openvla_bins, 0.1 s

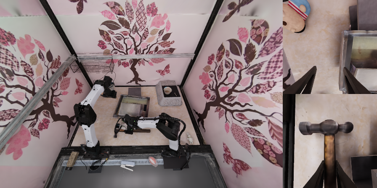R -137 323 846, -49 54 69, 0 -79 62, 28. L -282 28 921, 5 42 91, 99 10 -10, 68. Camera 899, -1 -65 -76

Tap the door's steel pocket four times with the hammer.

128 129 130 128 128 128 0 128 128 128 128 128 128 187
